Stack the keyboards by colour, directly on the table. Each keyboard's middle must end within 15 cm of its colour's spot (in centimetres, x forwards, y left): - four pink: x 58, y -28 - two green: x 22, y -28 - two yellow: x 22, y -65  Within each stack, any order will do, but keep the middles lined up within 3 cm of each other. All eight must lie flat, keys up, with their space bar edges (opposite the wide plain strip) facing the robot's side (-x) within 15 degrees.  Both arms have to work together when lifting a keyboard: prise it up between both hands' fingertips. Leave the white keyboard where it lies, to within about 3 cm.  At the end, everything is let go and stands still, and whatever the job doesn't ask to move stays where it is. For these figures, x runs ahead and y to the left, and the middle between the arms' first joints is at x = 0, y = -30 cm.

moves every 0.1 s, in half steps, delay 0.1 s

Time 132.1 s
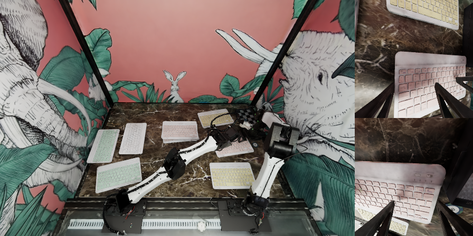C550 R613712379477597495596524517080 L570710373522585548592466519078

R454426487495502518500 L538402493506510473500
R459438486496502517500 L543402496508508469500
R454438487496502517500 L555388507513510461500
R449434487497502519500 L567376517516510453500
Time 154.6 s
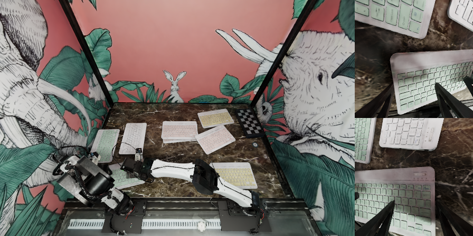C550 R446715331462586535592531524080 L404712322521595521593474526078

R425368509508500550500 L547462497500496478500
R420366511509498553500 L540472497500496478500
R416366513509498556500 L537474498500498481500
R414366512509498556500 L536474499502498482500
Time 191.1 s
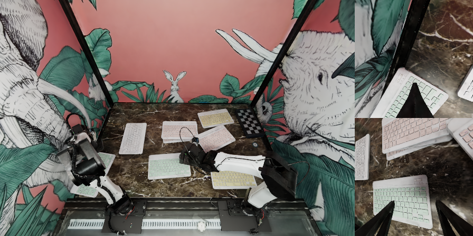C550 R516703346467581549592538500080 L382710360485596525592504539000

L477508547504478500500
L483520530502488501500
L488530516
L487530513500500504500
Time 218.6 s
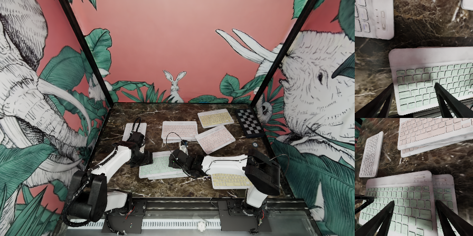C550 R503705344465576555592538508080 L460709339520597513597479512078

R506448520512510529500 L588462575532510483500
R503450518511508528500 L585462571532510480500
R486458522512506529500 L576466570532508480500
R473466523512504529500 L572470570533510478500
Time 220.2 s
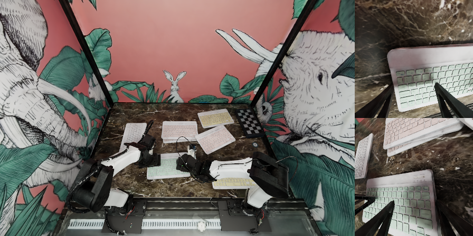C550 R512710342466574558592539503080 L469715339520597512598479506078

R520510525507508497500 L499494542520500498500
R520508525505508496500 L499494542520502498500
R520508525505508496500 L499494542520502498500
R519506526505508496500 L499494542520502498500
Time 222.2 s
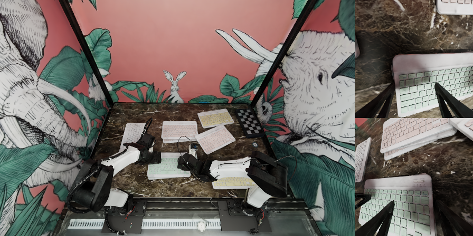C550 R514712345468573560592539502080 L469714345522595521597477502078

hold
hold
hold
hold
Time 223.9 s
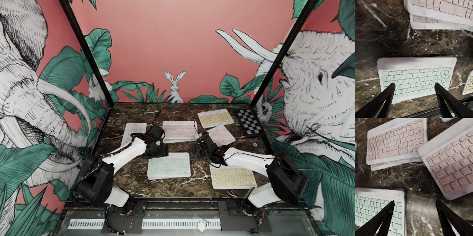C550 R534705356472582549595531503080 L481702350523595520597475508078

R543462544491470499500 L580486539496480495500
R530462538494476501500 L566488530498484496500
R526472533494472498500 L563492531498484496500
R532486532488470497500 L568494531498482496500
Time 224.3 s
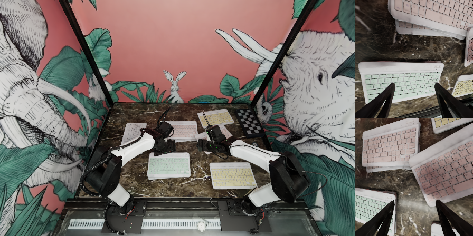C550 R543701363470585543595529509080 L491700354523595519595474514078

R546488543484470495500 L584494539496482495500
R537486535490478496500 L567498529498486496500
R533486530492474497500 L564498529498484496500
R536488530489470498500 L567500529498484496500
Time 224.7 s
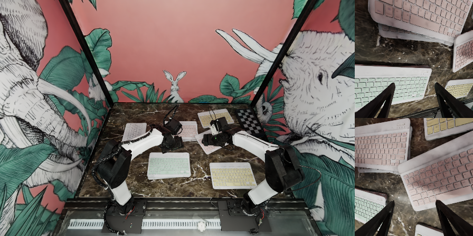C550 R552702370470589534595527514080 L501700358524595520594472520078

R548488545488470497500 L585500538498482496500
R540488537491478499500 L568504527498486496500
R538490529489476498500 L567506526495486497500
R539492527487474499500 L567508526495484497500
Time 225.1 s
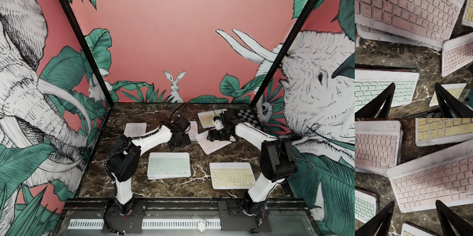C550 R561702378470592526595525521080 L511699363525595520592470526078

R549494543485472498500 L583508537495484497500
R540494530489478498500 L566512523497488498500
R540496526488478497500 L566516519496488500500
R540498526487476499500 L567518521496486500500
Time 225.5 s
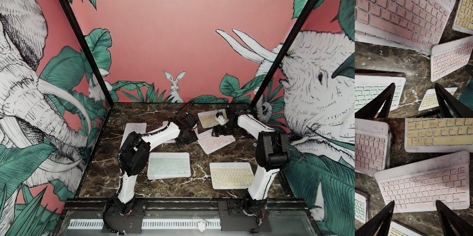C550 R569703385472594518593523528080 L521699368526594521590468531078

R551500539485474498500 L584518532497484498500
R542500527487480499500 L564520522497486498500
R541502517484482499500 L557524515496486500500
R533502512484480499500 L551526513494486501500
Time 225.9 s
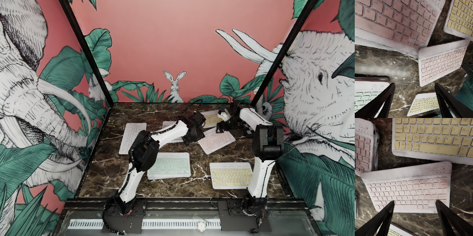C550 R578704393473596511591522535080 L531700372527594522587467536078

R532502520487482499500 L558524520496488500500
R529506514487484499500 L552528514494490501500
R527502503487488499500 L537528505493492503500
R522500500489490498500 L529528502495492504500
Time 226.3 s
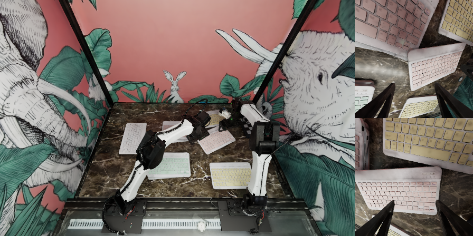C550 R583706398474596505588522541080 L539702376528594522584466541078

R515500498491492499500 L526528500496494502500
R513502499491492499500 L528528501496494502500
R514504500493494500500 L528528501
R513504501493494500500 L527528503
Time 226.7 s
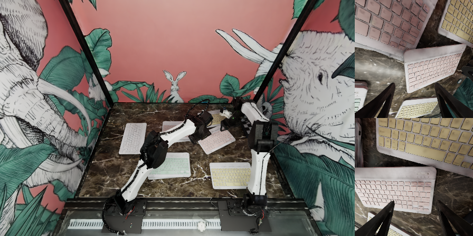C550 R585707399475597501587522544080 L542703377527594522583466544078

R513504501493496500500 L525528502
R512502503493496500500 L524530499499496502500
R508500498493498500500 L520528498
R504498493494498501500 L517524496
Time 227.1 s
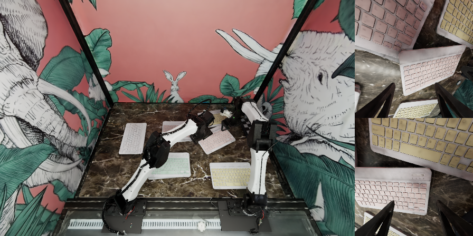C550 R588708401476597499586522545080 L544704378527594521583466545078

R501496491 L514522497
R500494493 L514522497
R500494493 L514524497
R500494493 L514524497
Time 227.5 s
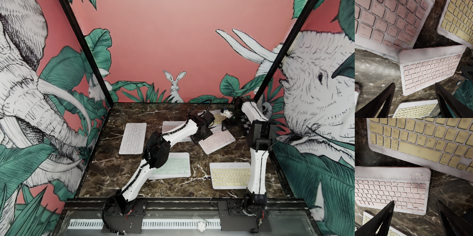C550 R588708401476597498586522546080 L544704378527594522583466545078

R500494496 L513520499
R499496497 L510512499
L507498504
L504492505
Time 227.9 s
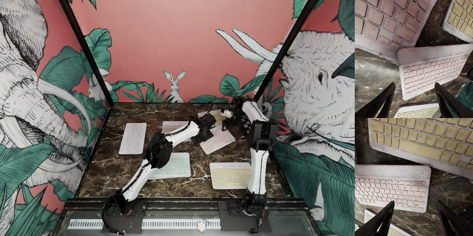C550 R588707400476597497586522546080 L545708377525595521583468546078

L502492504
hold
hold
hold
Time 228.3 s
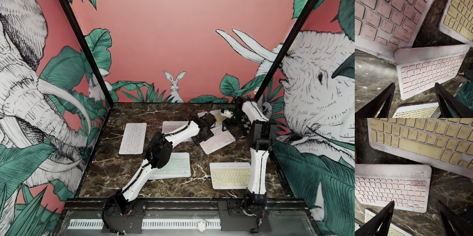C550 R588707400476597497586523546080 L546707378526594522582467546078

hold
hold
R498506506 L501500506510496504500
R498514511504500500500 L505502510521490508500
R498524511 L507510504516492508500
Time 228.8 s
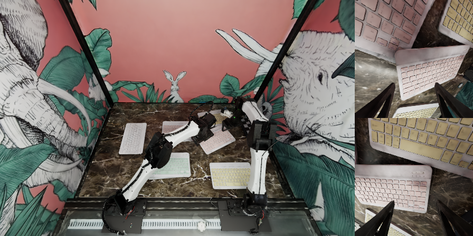C550 R588708400475597497586523546080 L546707378525594524582466546078

R499532509 L504520498508498505500
R500528504 L498518499
R499528502 L494520498
R498526499 L492518502
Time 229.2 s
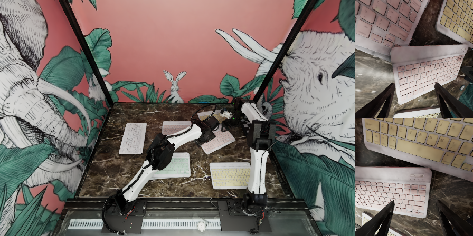C550 R588711401475597498586523546080 L548709377523593529583466544078

R498528496500500500500 L493520500
R498520499 L493514500
R499516502 L493510500499498502500
R498520496498500499500 L493510500
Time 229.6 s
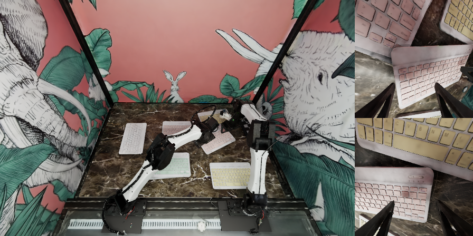C550 R588714400475597498586523546080 L548711377523593529583466545078

R499518494 L493508500
R494514494 L496508502
R491512492 L500508504
R491510492 L500508504
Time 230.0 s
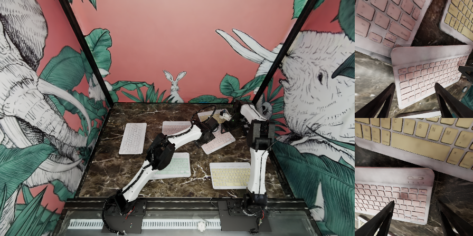C550 R588715400475597497586524545080 L548711377523593529583466545078

R494508494 L500508504
R497502498 L496508502
L497508501
L496508502
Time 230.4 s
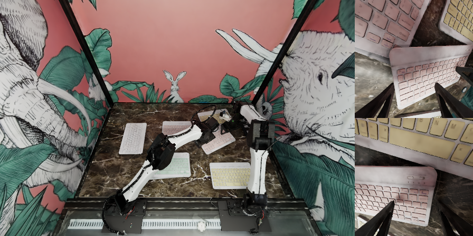C550 R588716399475597496586524545080 L548711378523593529582466545078

L496508502
L496506500
L497504501
hold
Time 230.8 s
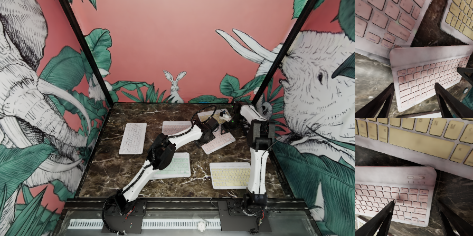C550 R588716399475597497586524545080 L548712378522593529583466545078

hold
hold
R492500495499498502500 L504500505
R485498490 L512498510502502497500
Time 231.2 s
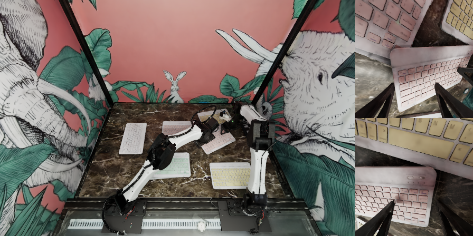C550 R588716399475597497586523545080 L548712378522593528583467545078

R478498486497498505500 L519498515504502493500
R471498482493498507500 L522500514505502492500
R469486482492498509500 L528480516508502488500
R468474480490498512500 L533460519510502485500
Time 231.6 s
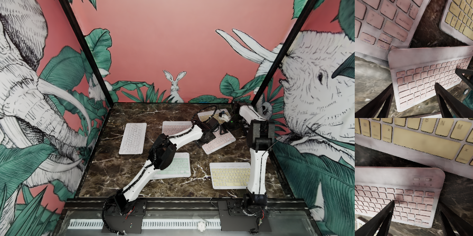C550 R586716399476597497586523546080 L549713379522593529583467545078

R466462476489498514500 L534446517510502485500
R463450469486498515500 L536436518511504483500
R456436465485498516500 L537412516513506480500
R450426459481500519500 L537396516512508477500
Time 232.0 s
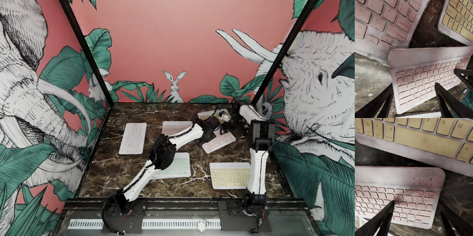C550 R586715398476597496586523545080 L549709379521594528583468546078

R444430462483502520500 L542402524517510473500
R439436468484506521500 L547408535520514468500
R426442472486510522500 L538418541522520466500
R411440476485512524500 L533408545525526464500
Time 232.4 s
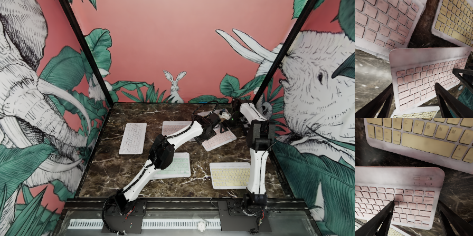C550 R585710398476597495587524542080 L547704379520594528584469544078

R391444492493516526500 L515406547526530462500
R378448510499518528500 L505396551529536462500
R371460508497522531500 L497394553530538460500
R370462510497522531500 L494398553530540460500
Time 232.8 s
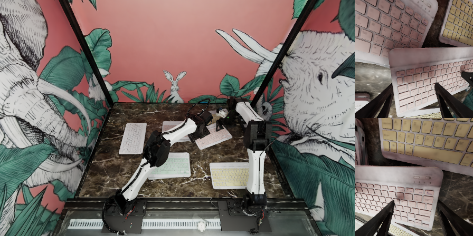C550 R577707399475597496590525535080 L537706383521595525588471538078

R391464507498518529500 L515404543529536462500
R392466505496516528500 L516410539528536463500
R390468506496516528500 L512418534525538464500
R395468504496512528500 L521420527523536465500
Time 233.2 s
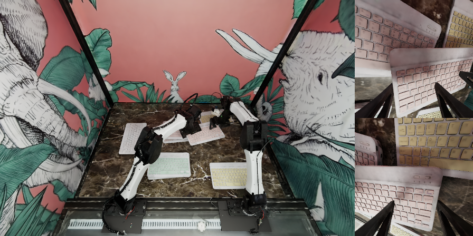C550 R567706400472596499593527526080 L526704388524594524590469530078

R389472507498510529500 L507424523520534468500
R388474509498512529500 L499430516516536472500
R394480506498510529500 L507432507514534471500
R389480507499510528500 L498440511510536473500
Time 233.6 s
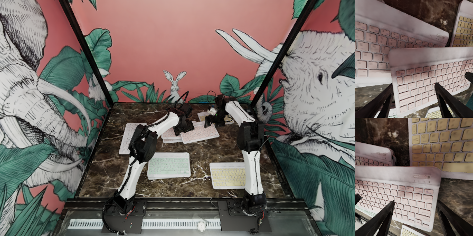C550 R558704401469595501593530519080 L516705392526594521592470523078

R384478511501512529500 L491450506507538474500
R397478513502510527500 L504450500507534474500
R390476516502510527500 L498458506507536474500
R388474519504512527500 L496464510507536474500
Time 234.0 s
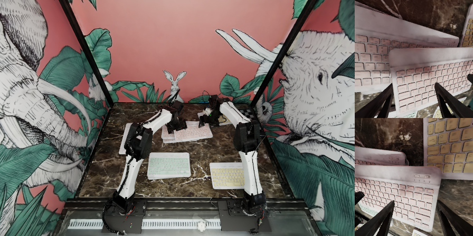C550 R548705401467595502594532512080 L506706394527595516594470517078

R403474519504508527500 L512462508507534474500
R397474517505508525500 L501462510507532474500
R393474519505510525500 L496464510506534473500
R389474522507510526500 L492464516506532473500
